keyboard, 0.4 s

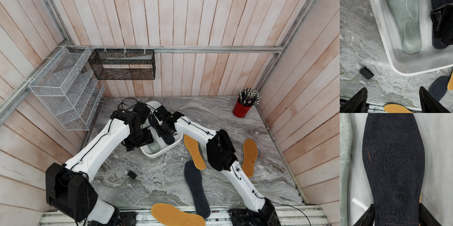R -41 775 500, -23 90 37, 85 0 52, 61. L -133 641 332, 4 99 12, 94 -8 34, 75. Camera 801, 0 77 63, 100 0 0

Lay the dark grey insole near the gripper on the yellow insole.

R> x40
